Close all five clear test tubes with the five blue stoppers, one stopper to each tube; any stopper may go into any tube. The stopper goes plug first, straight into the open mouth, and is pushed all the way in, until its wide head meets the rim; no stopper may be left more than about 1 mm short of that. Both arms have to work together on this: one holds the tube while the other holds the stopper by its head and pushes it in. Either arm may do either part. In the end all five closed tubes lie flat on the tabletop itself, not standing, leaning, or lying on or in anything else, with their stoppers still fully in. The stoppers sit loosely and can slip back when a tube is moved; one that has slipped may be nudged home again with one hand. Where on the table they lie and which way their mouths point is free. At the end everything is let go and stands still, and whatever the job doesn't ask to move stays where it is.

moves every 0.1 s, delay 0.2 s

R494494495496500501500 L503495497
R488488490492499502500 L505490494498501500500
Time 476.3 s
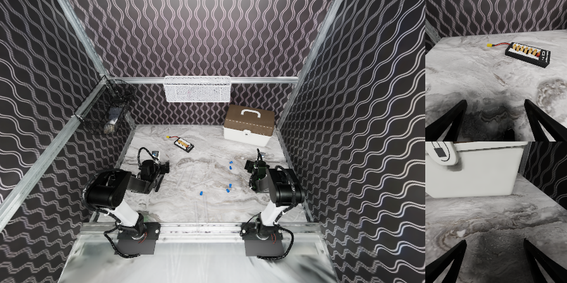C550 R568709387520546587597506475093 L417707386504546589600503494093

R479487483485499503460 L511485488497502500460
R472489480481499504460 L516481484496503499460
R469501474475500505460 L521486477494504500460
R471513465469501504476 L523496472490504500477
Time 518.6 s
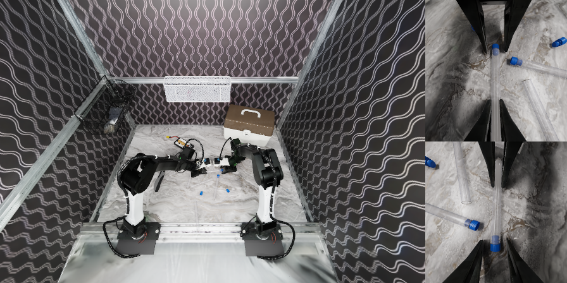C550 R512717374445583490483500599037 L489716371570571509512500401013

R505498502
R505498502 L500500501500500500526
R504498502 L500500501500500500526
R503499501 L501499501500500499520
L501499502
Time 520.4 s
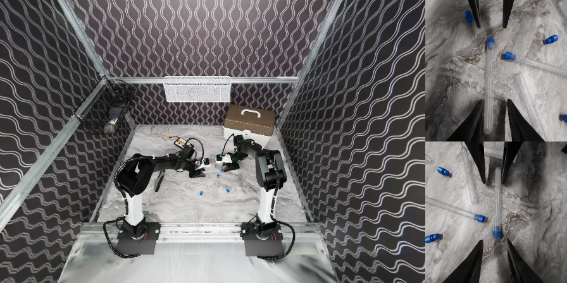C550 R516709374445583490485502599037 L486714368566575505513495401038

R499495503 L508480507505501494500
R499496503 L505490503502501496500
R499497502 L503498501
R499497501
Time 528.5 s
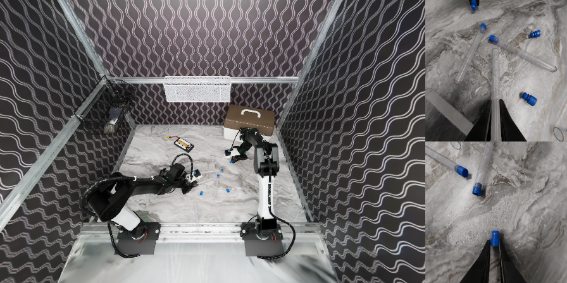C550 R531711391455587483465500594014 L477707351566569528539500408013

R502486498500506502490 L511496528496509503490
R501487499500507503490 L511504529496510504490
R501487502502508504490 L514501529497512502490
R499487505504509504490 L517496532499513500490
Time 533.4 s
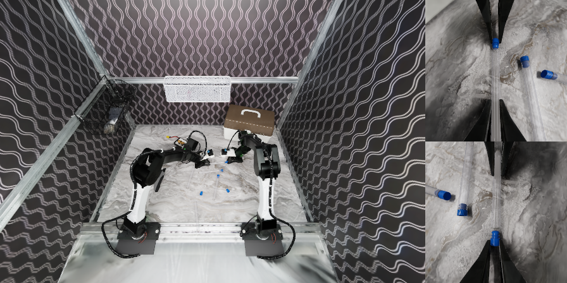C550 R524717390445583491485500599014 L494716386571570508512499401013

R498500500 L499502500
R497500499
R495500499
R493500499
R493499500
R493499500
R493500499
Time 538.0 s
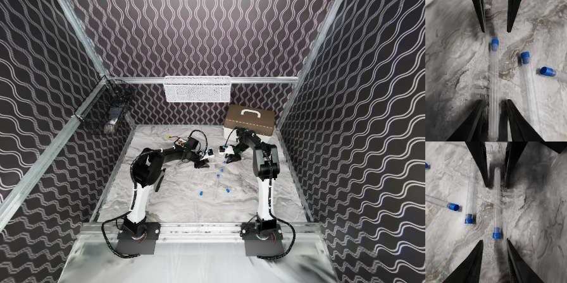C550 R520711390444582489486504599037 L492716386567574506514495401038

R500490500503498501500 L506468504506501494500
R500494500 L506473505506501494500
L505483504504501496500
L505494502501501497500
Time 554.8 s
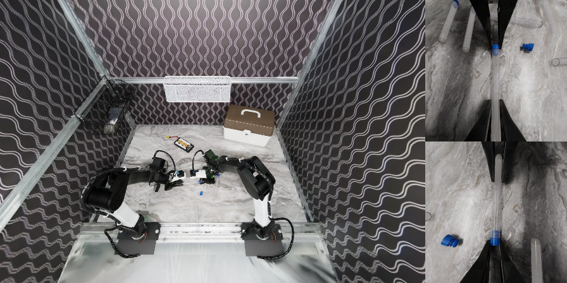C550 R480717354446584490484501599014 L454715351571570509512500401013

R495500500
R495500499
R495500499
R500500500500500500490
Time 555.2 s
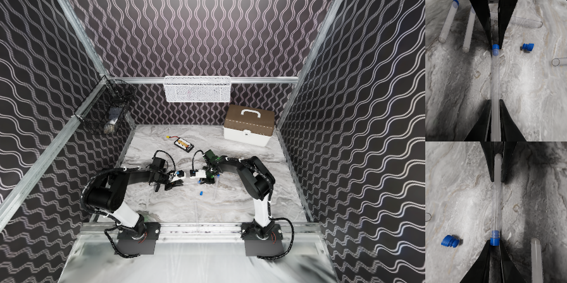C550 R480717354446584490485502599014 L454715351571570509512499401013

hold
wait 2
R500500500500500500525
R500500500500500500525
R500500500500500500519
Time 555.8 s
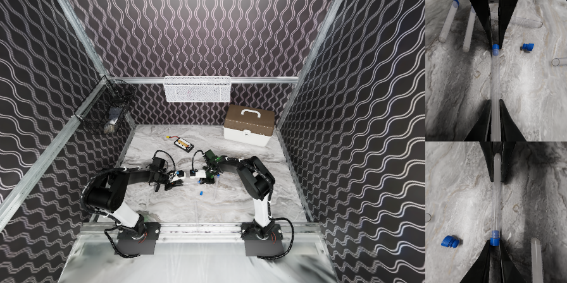C550 R480717354447584490485502599018 L454715351571570508513499401013

R502500501
R503500501
R503500501
R503500501 L499501500501500501526
R502500500 L499501500501500501526
L500500501501500500520
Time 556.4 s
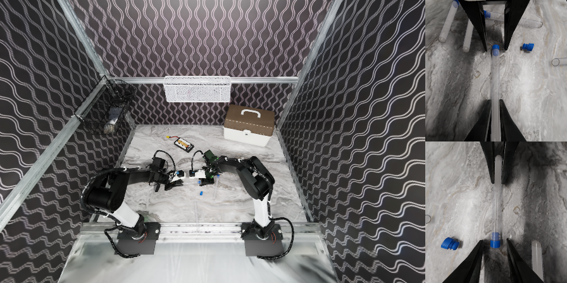C550 R480717354446584490484501599037 L454716350570571508513499401018

L501498505
L501498506503500500500
L501498506503500500500
R503494499 L500492506504499500500
R504488499 L500486506504499500500
R507476500 L500475506503500500500
R509465502 L501464507504500499500
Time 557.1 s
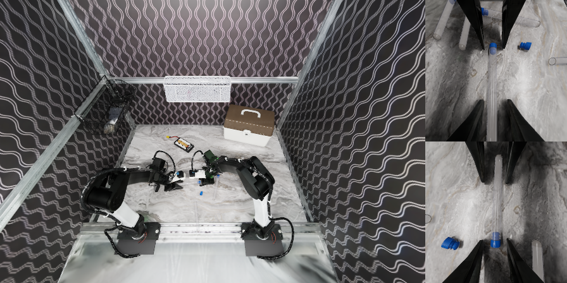C550 R480717353447584489484503599037 L453716349570571507513497401038

R507466503 L504465510505500497500
R504474502502499502500 L507469513508501495500
R502486499 L507478512508501495500
R501493497 L507481513508501495500
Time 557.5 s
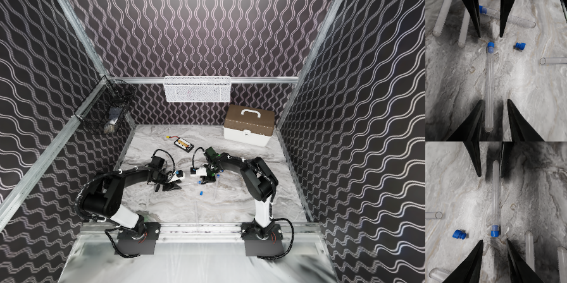C550 R482710355447584491486502599037 L452712347567574504514493401038

R500493498 L508480515509501495500
R499492499 L508480516509501494500
R499492500 L508481516509501495500
R499492501 L507485512507501495500
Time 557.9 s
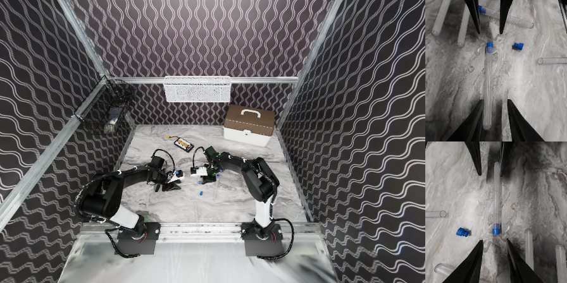C550 R483710354448585489485504599037 L452711347567574504514493401038

R498493501 L506491507504501496500
R498495501 L503495503502501497500
R499498500 L502498501
hold
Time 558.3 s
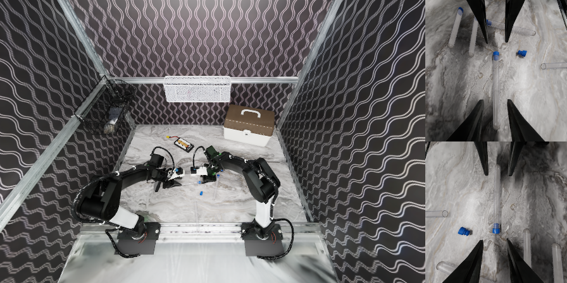C550 R482708354447584490484502599037 L453708350569572508513499401038

hold
hold
hold
R502498491500505500500 L502498498500497501500
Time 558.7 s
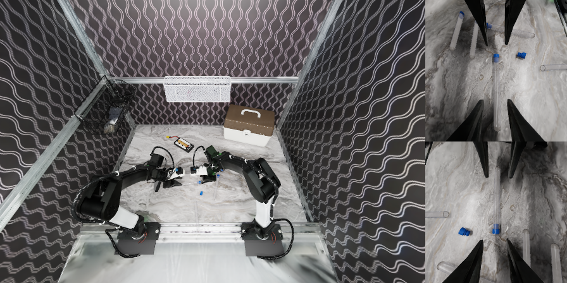C550 R482708354447584490484502599037 L454707351570571509513499401038

R504494482500509501500 L505494497499493502500
R509496469500515502493 L508495495499489503492
R510500462500519501493 L508501492498484505492
R507505470500518500495 L504508493496484506500
R507506474500521500500 L503510496496482506500
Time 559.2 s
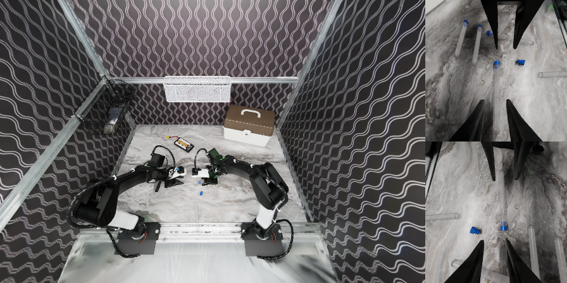C550 R485705345443582494493502600031 L458703349570570513517501402031

R508507476501523501500 L503509499497480506500
R509508477501521501500 L501509499498481506500
R509505476502523501500 L502508499498480506500
R508504477502525502500 L502507501498478506500
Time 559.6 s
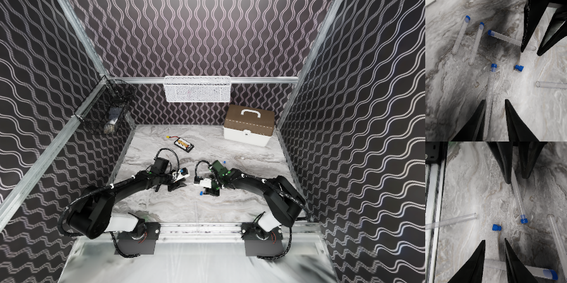C550 R489705332442582502508503600030 L462704346566573519529498404031

R509506479502523501500 L501508501499480506500
R511506478502524501500 L501508501499479506500
R512506478502527501500 L500508502499478506500
R511506481502524501500 L499507503499480506500
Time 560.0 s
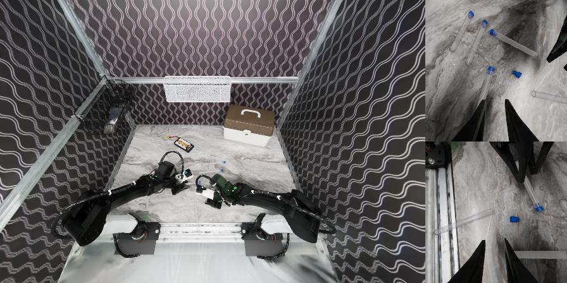C550 R491705322441580512523503597030 L465704344560576526542498409031

R513505481502528501500 L500507503499478505500
R514506480503531501500 L501506503499476506500
R514509485502527500500 L500504504500480505500
R513510492503529500500 L501503505500478505500
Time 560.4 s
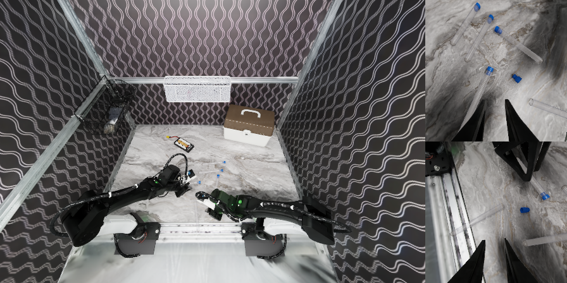C550 R492704310441578521537503593030 L468705342553579531554497416031

R509509499504534500500 L502502506500476505500
R501508497505535500500 L505502504499473506500
R494503501506536502500 L506504501498473506500
R486495508508538506500 L503505503498471507500
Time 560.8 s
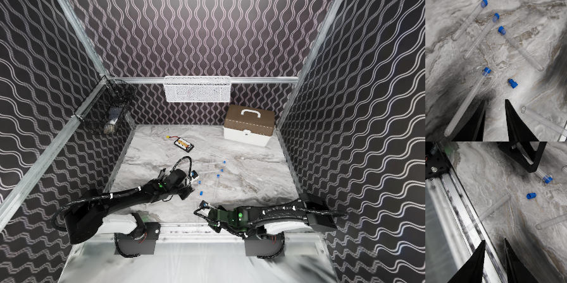C550 R494707301449580531554502584030 L473705339547581536566496425031

R484493508509537507500 L501506503498470507500
R485495506509536506500 L500506502498470507500
R487496506510535505500 L499505501499470507500
R489496505510534505500 L499505501499471507500
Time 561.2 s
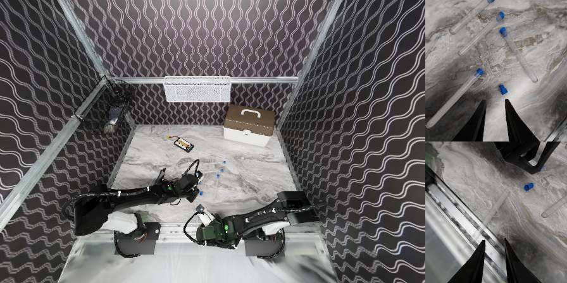C550 R487707298460579546576501565030 L479705337536584540580495440031

R493497506511531504500 L497505501499472507500
R499498508511524503500 L493506503500477507500
R502499508511520501500 L490507504501480507500
R504499508511517500500 L489507504502483507500
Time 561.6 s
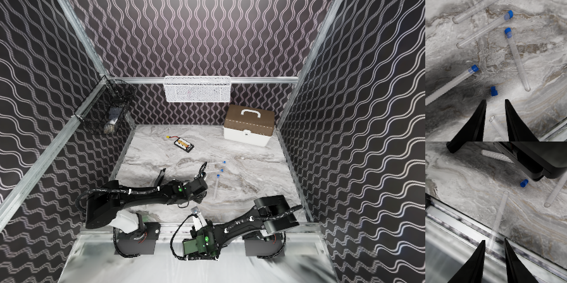C550 R481707296471577556591504541030 L483704335526587542591494458031

R501499506511516500500 L492506504502485506500
R501499506511513500500 L492505504503488506500
R503501506511511499500 L492506505503489506500
R505503506511509498500 L492508505503490506500
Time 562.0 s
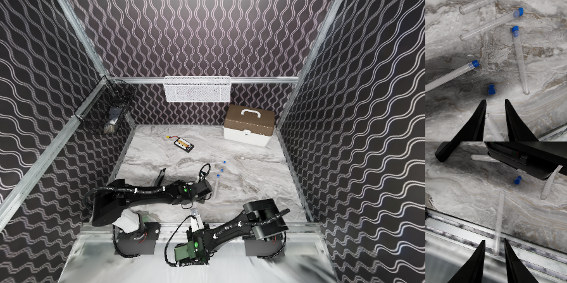C550 R479707295480577561596504527030 L484705334520588542595493469031

R504505505511508498500 L492509505503491507500
R505504506511506498500 L491507505504492506500
R505501507511503498500 L490505506505494506500
R505499508511502498500 L490504507505495506500
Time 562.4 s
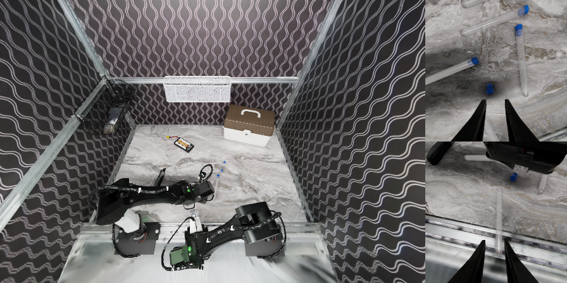C550 R479708294485576563598503518030 L485706333517589542597493475031

R504498508511500498500 L490504507505496506500
R503499508510500499500 L490504507505497506500
R503500508510500498500 L491503506504497506500
R503500508509500498500 L493502505504498504500
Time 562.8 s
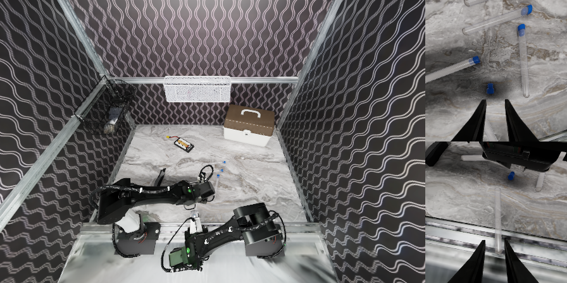C550 R479708294486575564598503517030 L484707334514589543597495477031

R502499507508499499500 L496500504503499503500
R501496505505499500500 L498499502
R500496503503499501500
R501499502
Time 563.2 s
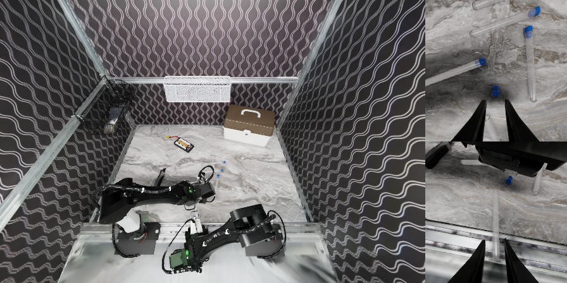C550 R480708296487571569598501518030 L482707335510588546598500479031

hold
hold
hold
hold
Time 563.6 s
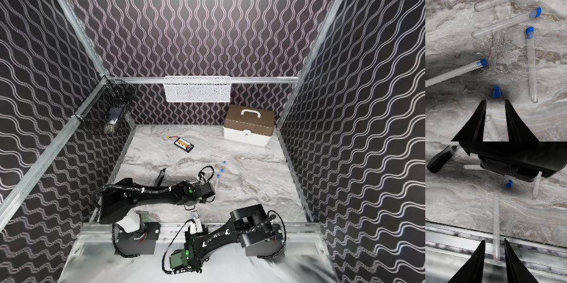C550 R480708296487570571598501518030 L482707335510588547598500479031

hold
hold
R499499499
hold
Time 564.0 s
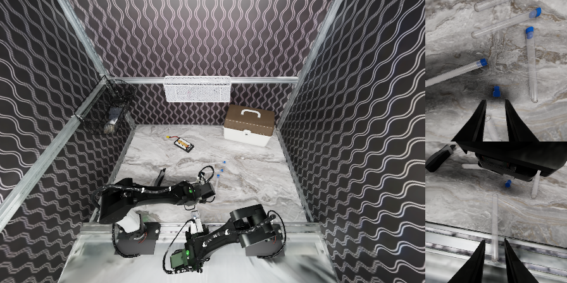C550 R480708296487570571598500518030 L482707335510588547598500479031

hold
hold
hold
hold
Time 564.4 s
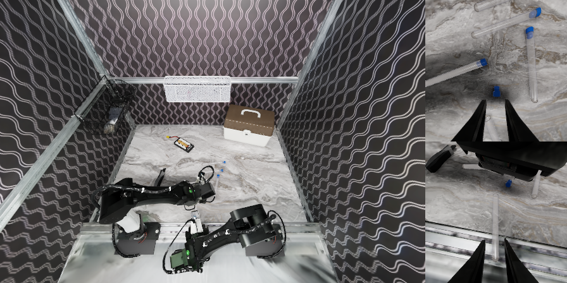C550 R480708296486570570598501518030 L482707335510588547598500479031

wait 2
R500508499 L501508499
R500513499 L501513499499501499500
R500517499 L501517499
R500518499 L499518499
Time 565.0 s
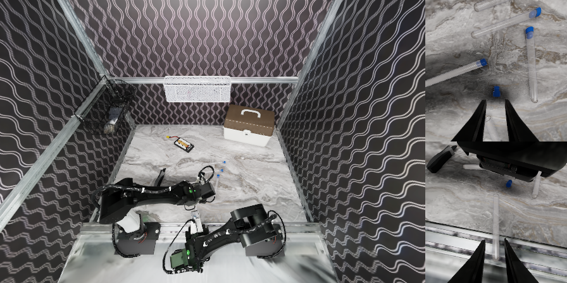C550 R480709296486570570598502518030 L483708335510588547598500479031

R500519499499501498500 L499517499499502500500
R501519499500501497500 L499515499
R501520499500501497500 L499514499
R502519499500501497500 L498514499
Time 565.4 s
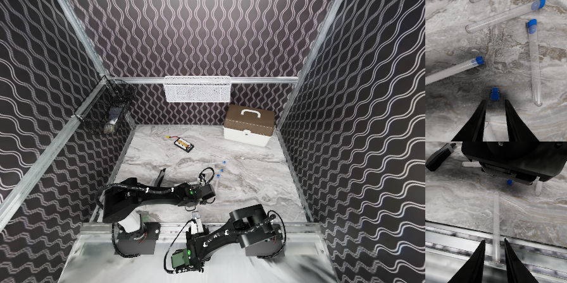C550 R480711296485570570598503518030 L483712335511588546597499478031

R502518499 L497514500
R502515500 L497511500
R502513500 L497508500
R502511500 L498506499
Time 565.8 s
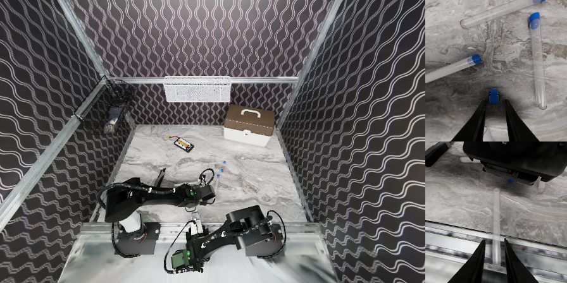C550 R479714296485570570598502518030 L483714335511588546597499477031

R503511500 L497506499
R503511500500501497500 L496506499
R503509500 L496505500
R502505500 L498503500
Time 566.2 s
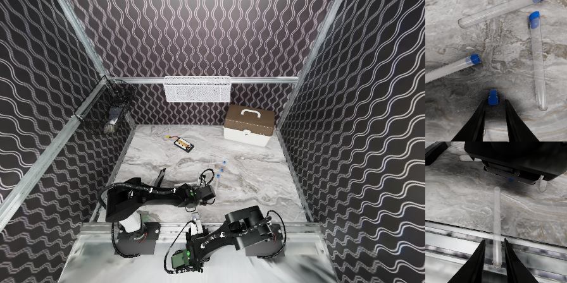C550 R480715296486570570598501518030 L483715335512588546597499477031

hold
hold
hold
hold
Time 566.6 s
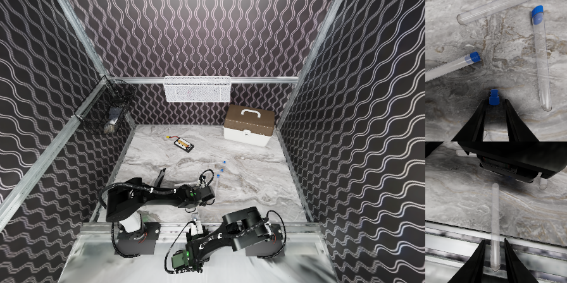C550 R480716296487570570598500518030 L483716334512588545597499476031

R500500500500500500477 L499500500500501500477
R500500500500500500477 L499500499500501500477
R500500500500500500490 L500500500500500500490
R500500500500499499495 L499500499500500500495
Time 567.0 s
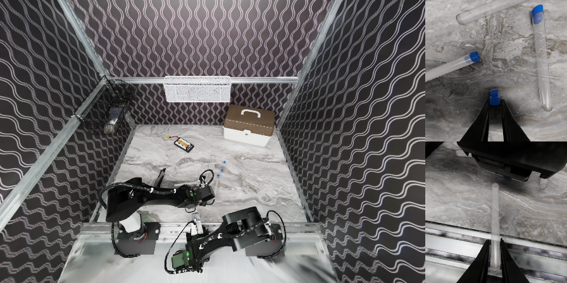C550 R480716296487570570598501517013 L483716334512588545597499476014

R500500500500499500495 L499500499500500500495
R500500500500500500495 L499500499500500500495
R500479500 L499478500
R500457500 L499457500
R503458499500497500490 L496458500500505499490
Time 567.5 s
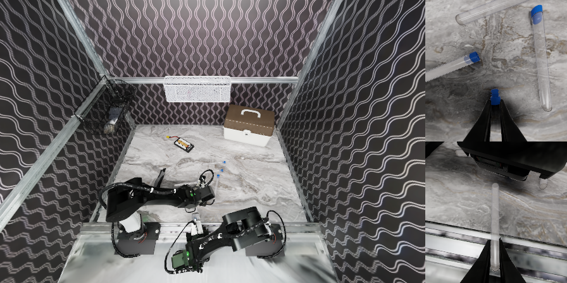C550 R480716296488570570598500517013 L483716334512588545597499476014

R503464497499493502490 L496465502501510497490
R510479496500489501490 L487483501501517499490
R516491495501485498490 L479496500501522502490
R514495495501482500490 L481498500502526500490
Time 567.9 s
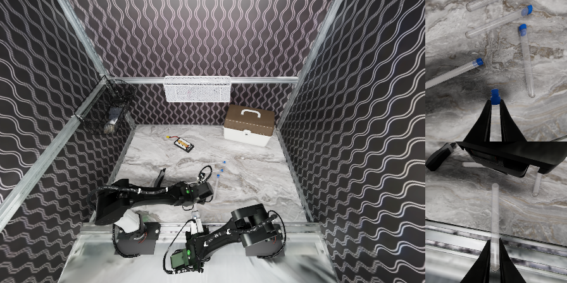C550 R482708296485571569598501521013 L481706334516588544595498469014

R508493495500480502490 L487493501503528497490
R502491498499479504490 L492490503504530495490
R496491501499479505490 L494490503504531495490
R492492506499478504490 L494491502504531495490
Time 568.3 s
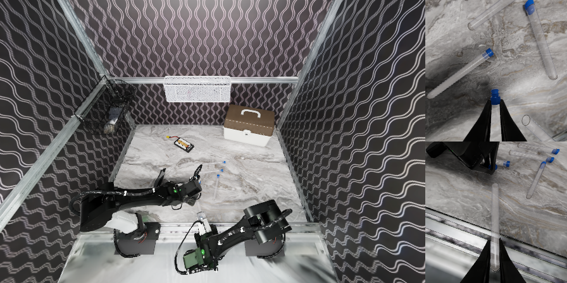C550 R490709296476571566593496537013 L470709333522590538585501448014

R488493510499478504490 L494491501504532494490
R485493514499478504490 L493491501504532494490
R483492514499477505490 L493491500504533494490
R481491513500476505490 L493491499504533494490
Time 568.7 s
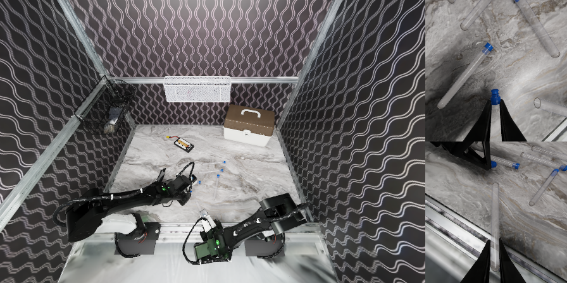C550 R492710300465573559584496554013 L464709334533589531569500428014

R480490513500475506490 L493492498504534494490
R479489513500475506490 L491493496504535494490
R479488512500475506490 L490494494503535495490
R478487512500474507490 L489494492503535495490
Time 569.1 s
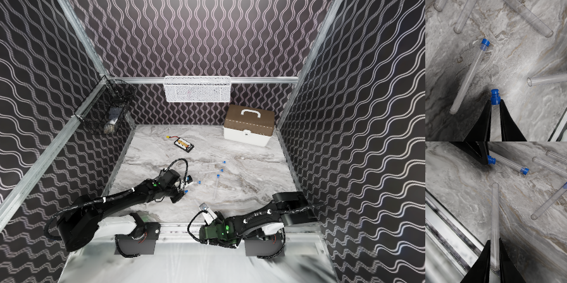C550 R492711307457574551573496568013 L458709335542588522548499412014

R478487511500473508490 L489494491502535494490
R479487512500473508490 L488494492501535494490
R478485511501472508490 L489492494501535494490
R477485511501472509490 L490490496502535493490
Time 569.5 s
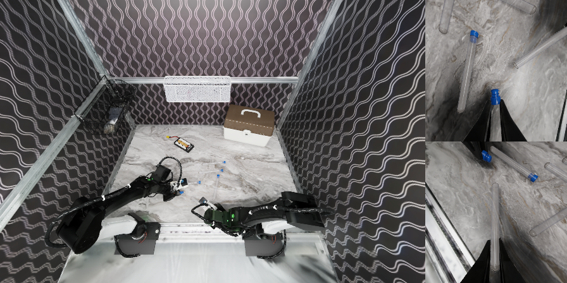C550 R492713313449576540559497580013 L451711334548587509523498403014

R478485511502471510490 L490490495503535492490
R480493508502475509490 L495496493502532493490
R481499503503479509490 L501500491501527493490
R482500499503483508490 L505501491501522493490
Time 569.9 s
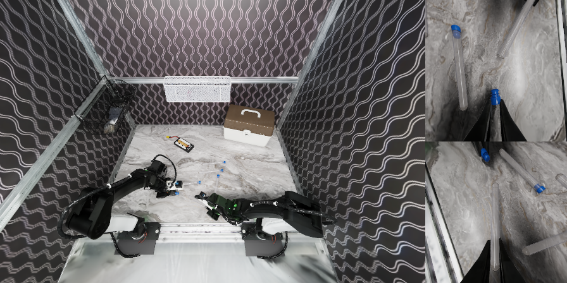C550 R491713320442577528544500590013 L445711334550586495493498400014

R485499497503487508490 L509499495501514494490
R488498496502491506490 L511497499502508494490
R491499497501493505490 L513497500501504495490
R493499497501495505490 L514498500501502495490
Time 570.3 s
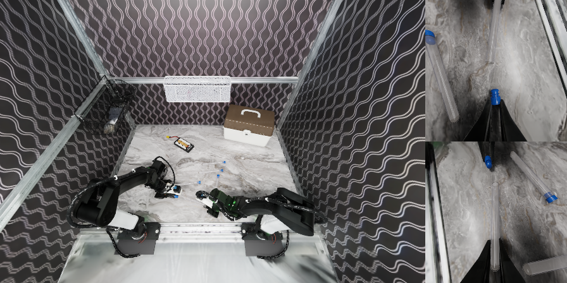C550 R488716320436574522533500594013 L445714331550586486476498403014

R495501497500496504490 L514500499499501495490
R496502497500497503490 L513501497498500495490
R496501497500497503490 L511500497498499496490
R498500497500497502490 L509498498498498496490
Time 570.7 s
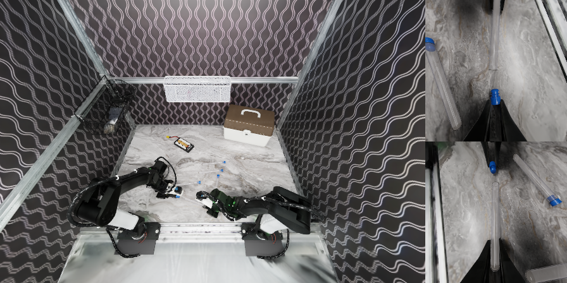C550 R487716320435572522532500595013 L448715331550586487474500404014

R499500497500497501490 L508496499498498496490
R499500497500497501490 L507495499498498496490
R499499497500497501490 L506495498498499496490
R499499497 L506495498498499496490
